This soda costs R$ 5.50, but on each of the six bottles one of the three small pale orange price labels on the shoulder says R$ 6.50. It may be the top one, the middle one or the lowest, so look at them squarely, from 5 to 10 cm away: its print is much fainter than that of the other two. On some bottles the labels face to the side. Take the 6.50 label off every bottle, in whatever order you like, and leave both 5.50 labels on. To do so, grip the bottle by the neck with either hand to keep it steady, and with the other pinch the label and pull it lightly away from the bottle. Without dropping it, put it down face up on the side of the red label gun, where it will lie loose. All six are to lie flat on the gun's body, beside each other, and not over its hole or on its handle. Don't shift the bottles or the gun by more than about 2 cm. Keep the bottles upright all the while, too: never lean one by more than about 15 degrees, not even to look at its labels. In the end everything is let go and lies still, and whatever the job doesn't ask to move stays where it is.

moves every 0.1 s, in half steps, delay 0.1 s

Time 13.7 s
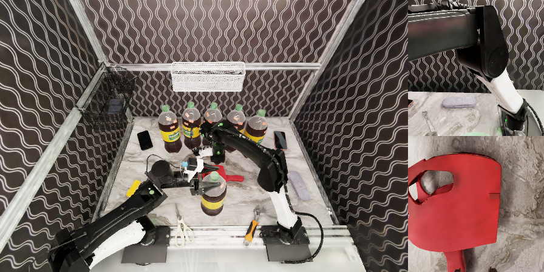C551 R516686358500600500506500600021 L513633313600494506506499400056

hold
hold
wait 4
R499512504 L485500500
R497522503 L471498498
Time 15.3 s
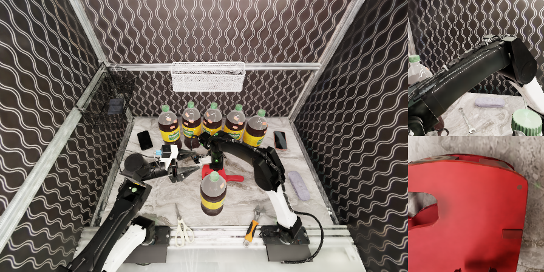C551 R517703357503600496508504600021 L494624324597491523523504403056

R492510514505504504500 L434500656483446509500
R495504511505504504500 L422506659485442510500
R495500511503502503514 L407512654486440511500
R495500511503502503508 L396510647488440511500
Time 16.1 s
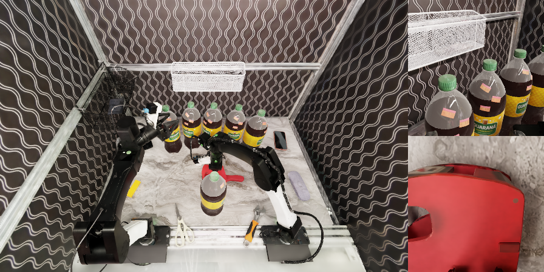C551 R515705358501600497509503600029 L465621376566505575575497434056

R500500508 L401544575488460511500
R498500506 L415548556489468509500
R498500506 L442544533491478508500
R498500506 L463538520494486505500
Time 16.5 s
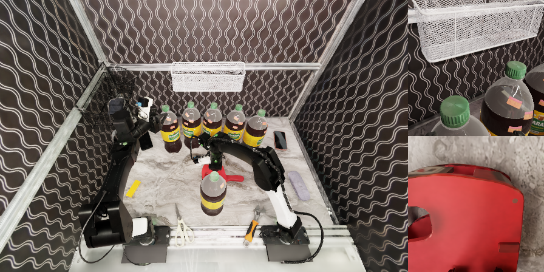C551 R515705358501600497509503600029 L451627388549512586587498451056

R498500506 L481526509497492503500
R499500504 L486520504
L489522503
L491522502
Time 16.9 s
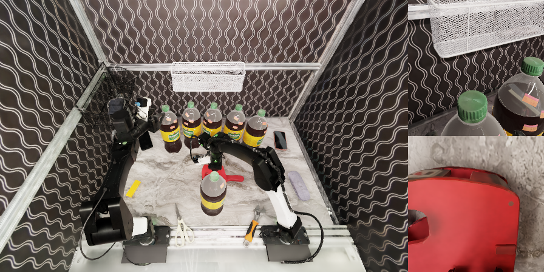C551 R515705359500600498509502600029 L448628390545513588589499454056

L491522502
L491522502
L491522502
L496520501
L498512501
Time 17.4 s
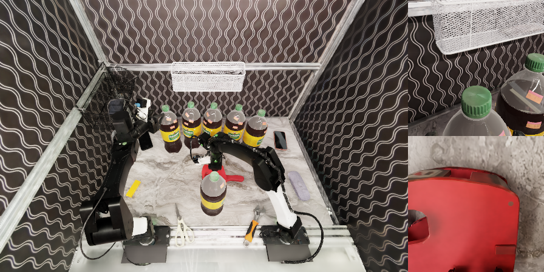C551 R515705359500600498509502600029 L447629390544514589589499455056

L500502500
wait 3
R500488500 L507500510
R500476500 L514502523
R485448502502502501500 L526504545
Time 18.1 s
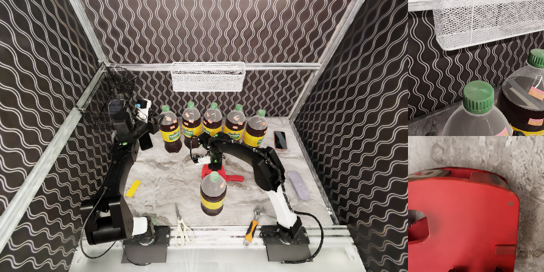C551 R515705359500600498509502600029 L447632390544515589590499456056

R469420506504504501500 L538500561
R437392515522514517500 L540486562508500500500
R421388514535522529500 L532476553510500501500
R413392506540534543505 L520470539511498499500
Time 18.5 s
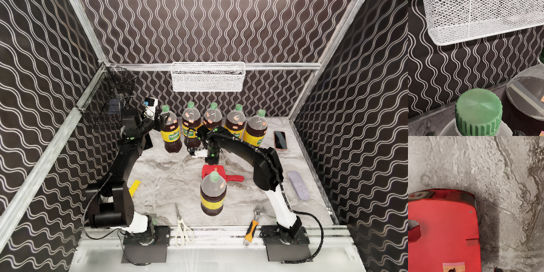C551 R510696364495600506512495599029 L451637398545518587589498455056

R404374516547544562505 L514466529511498499500
R402358536551554575500 L512468516509498498495
R399354552551560584500 L510470509507500498495
R395360561549562587500 L508474507505500497492
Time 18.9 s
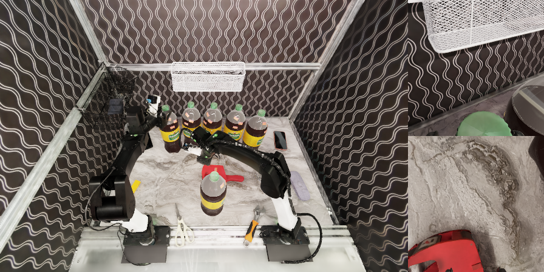C551 R496685365476592529535480592033 L453636403544516588590500455053

R396370563549562589500 L509474505505500497493
R404372557545558588500 L509476505505500497492
R413364554545554588500 L509476505505500497492
R426352547541548587500 L509480505502500499492
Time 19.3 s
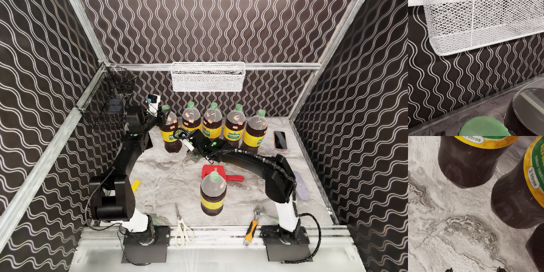C551 R484678371461575553562479576033 L453636403544516589590500456044

R434350541540542585500 L505488504502500499492
R440356528532532576500 L501498502500500500492
R444364519525524570500 L500506500498500499492
R453390511518512553500 L496506501498500499492
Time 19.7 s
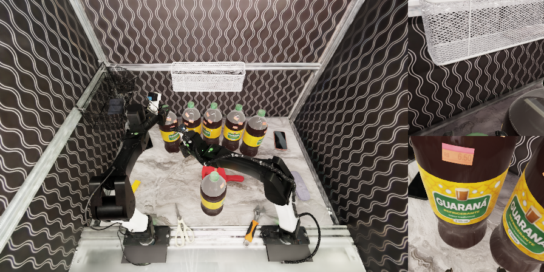C551 R473664377452547574582494557033 L454632404544513589589501455031

R458408507513506539500 L498506501498500499495
R467428505511502528500 L498504501498500499495
R477444501509502519500 L500506500498500499506
R482456497506500514500 L500504500
